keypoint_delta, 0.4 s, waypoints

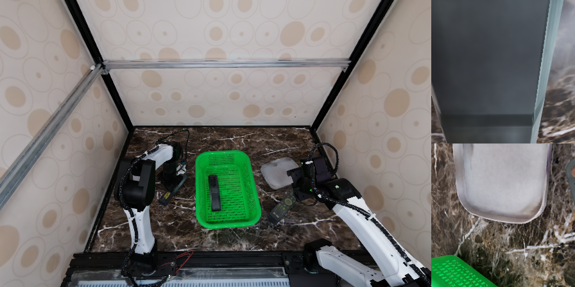R 315 690 386, -4 81 58, 30 57 -77, 72. L -205 837 427, -10 97 -23, 87 -2 -49, 6. Camera 881, 1 76 65, 100 -1 0

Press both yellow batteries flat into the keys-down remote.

R499499501501504496500498503 L496534485484488468492488464
